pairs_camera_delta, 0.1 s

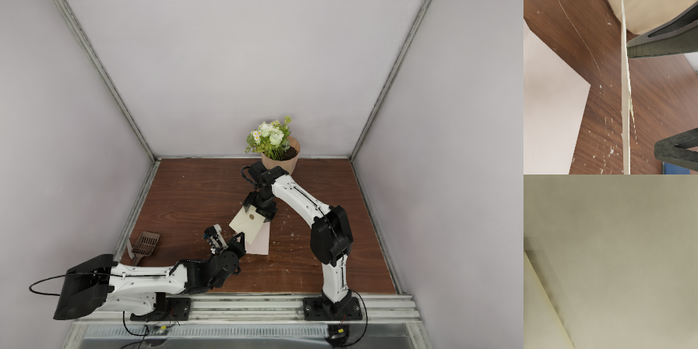R -22 162 852, -28 65 70, 87 48 -10, 79. L -74 226 781, 35 -47 81, 57 -58 -58, 1. Camera 903, -1 -63 -77

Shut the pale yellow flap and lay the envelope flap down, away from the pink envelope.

R: position x=+3 y=+2 z=-2 rotation rx=-0.7 ry=+0.4 rz=-0.6 grip=+1 | L: position x=+2 y=-4 z=-3 rotation rx=+0.5 ry=+0.9 rz=-1.3 grip=-1
